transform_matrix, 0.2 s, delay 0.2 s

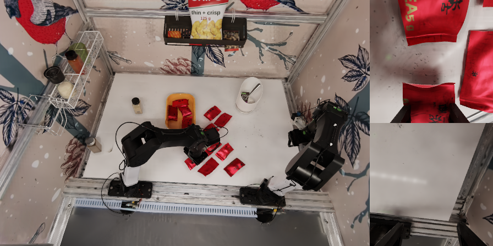R 211 -443 158, -1 0 -100, 17 -98 -1, 61. L 158 10 41, -1 0 -100, -69 -72 1, 40. Camera -188 40 974, 51 3 -86, 6 -100 0
right matrix: 0.985 0.173 -0.012 0.211 0.173 -0.985 0.003 -0.443 -0.011 -0.005 -1.000 0.158; gripper: 0.061
left matrix: 0.720 -0.694 -0.007 0.158 -0.694 -0.720 -0.003 0.010 -0.003 0.007 -1.000 0.041; gripper: 0.040

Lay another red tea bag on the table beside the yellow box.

right matrix: 0.985 0.173 -0.012 0.211 0.173 -0.985 0.003 -0.443 -0.012 -0.006 -1.000 0.158; gripper: 0.060
left matrix: 0.707 -0.707 -0.015 0.154 -0.707 -0.708 0.011 0.010 -0.018 0.002 -1.000 0.022; gripper: 0.052
